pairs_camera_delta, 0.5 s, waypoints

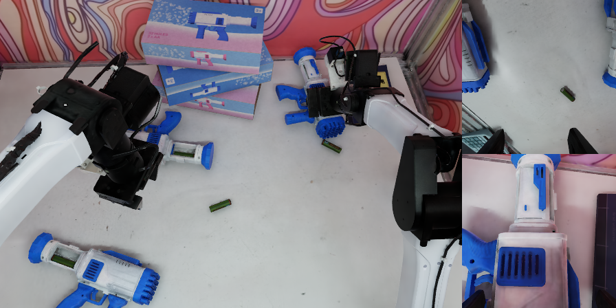R 238 -138 935, -13 -18 97, 98 -16 10, 92. L -153 64 661, 12 49 86, 33 -84 43, 55. Camera 795, 2 -49 -87

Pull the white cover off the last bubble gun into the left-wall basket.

R: position x=+0 y=+0 z=+0 grip=+1 | L: position x=+11 y=+25 z=+9 rotation rx=-5.4 ry=+0.0 rz=-0.7 grip=+1
